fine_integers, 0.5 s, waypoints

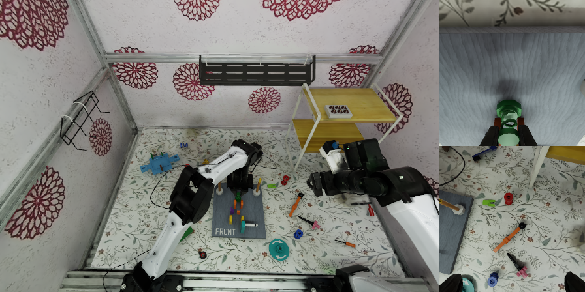R 267 -245 264, 52 11 -84, 21 -98 0, 92. L 322 10 60, -17 0 -99, -4 -100 1, 16. Camera -74 76 833, 65 2 -76, 2 -100 -1
26674,-24475,26403,-29444,-3202,-8536,9220,32249,962,5982,31266,-620,-2635,1577

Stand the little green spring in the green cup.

26675,-24477,26409,-29450,-3218,-8550,9220,32177,942,5483,31216,-698,-2336,0
